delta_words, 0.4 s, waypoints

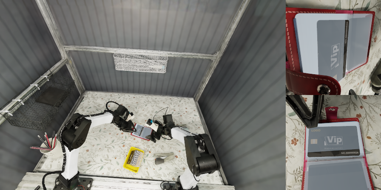R 72 787 404, -70 66 28, 37 0 93, 95. L -48 803 416, 69 71 -13, 68 -70 -22, 33. Camera 843, 2 71 70, 100 -3 0

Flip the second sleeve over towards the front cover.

R right 0 open 1 L left 1 down 9 tipaway 0 open 1
